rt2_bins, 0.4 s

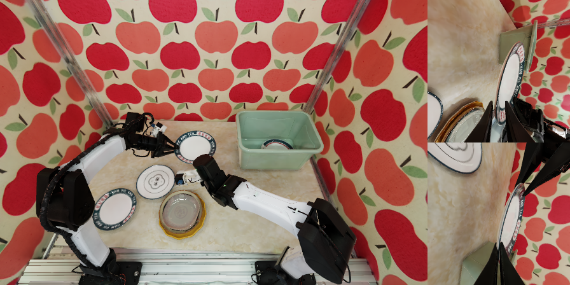R 348 -8 180, 81 31 -50, 47 18 87, 5. L 414 102 184, 17 -84 -52, 6 -52 85, 20. Camera -54 -55 793, 63 0 -77, 0 -100 0

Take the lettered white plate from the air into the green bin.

0 131 129 141 135 120 126 255 124 143 128 134 134 130 173
